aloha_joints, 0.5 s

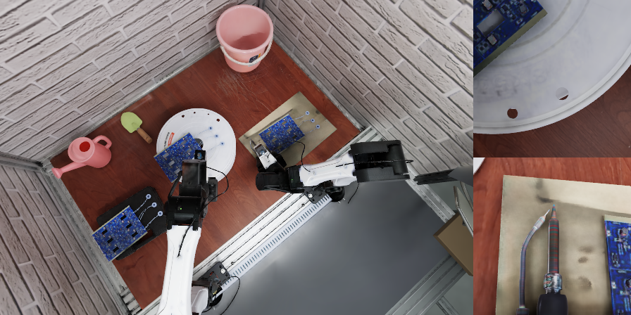R joints 56 84 22 -3 45 43, 238 -175 27, 75 -16 -64, -5 -98 19, 39. L joints -41 91 81 -61 -1 0, 273 72 182, 26 -22 -94, -65 -76 0, 40. Camera 145 41 918, 17 -14 -98, -63 -78 0
[-0.712, 1.580, 1.422, -1.056, -0.012, -0.001, 0.45, 0.974, 1.460, 0.392, -0.059, 0.789, 0.745, 0.44]

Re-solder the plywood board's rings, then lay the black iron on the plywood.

[-0.712, 1.580, 1.422, -1.056, -0.012, -0.001, 0.44, 0.976, 1.227, 0.554, -0.458, 0.782, 0.745, 0.43]
